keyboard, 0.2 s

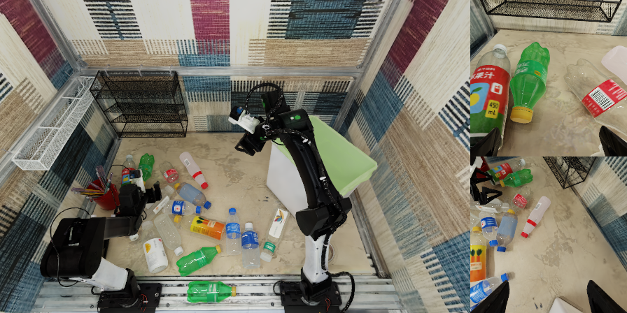R 28 586 527, -58 72 38, 45 -10 89, 77. L -374 839 495, -9 44 89, 99 -2 11, 93. Camera 914, 0 79 61, 100 0 0

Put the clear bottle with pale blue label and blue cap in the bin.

R> a43 f38 s10 k6 q2 l1 z6
